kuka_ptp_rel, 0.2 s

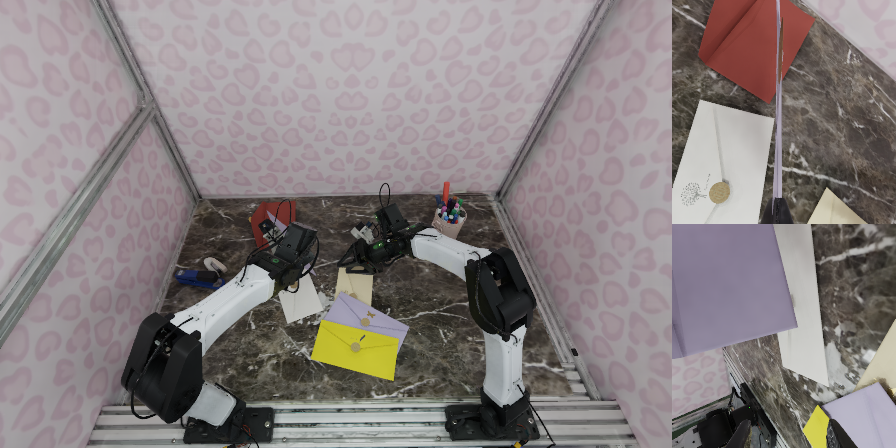R joints 27 118 86 -29 -50 36, 364 26 116, -7 83 -56, 5 -56 -83, 41. L joints -30 86 62 -26 -27 -57, 380 172 165, 71 9 -70, 46 -81 36, 1. Camera -114 55 890, 63 0 -77, -1 -100 0

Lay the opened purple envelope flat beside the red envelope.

R: PTP_REL {A1 -0.08, A2 -0.04, A3 -0.03, A4 -0.02, A5 0.18, A6 0.33}
R: GRIP(41.3)
L: PTP_REL {A1 1.93, A2 4.22, A3 2.72, A4 3.90, A5 5.44, A6 4.16}
L: GRIP(0.0)
